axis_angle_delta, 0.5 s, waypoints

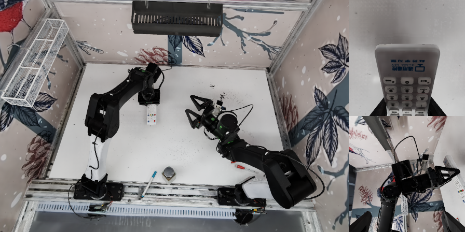R 320 -70 237, 70 72 3, -11 14 -98, 89. L 421 113 78, 11 -7 -99, 6 -100 8, 49. Camera -134 -8 945, 49 0 -87, 4 -100 2

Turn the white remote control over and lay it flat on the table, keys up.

right position: -0.2 0.0 -4.1; rotation: -0.62 0.79 0.06 8.0; gripper: 8.8
left position: -2.2 1.3 -4.9; rotation: 0.56 0.72 -0.42 8.0; gripper: 2.5
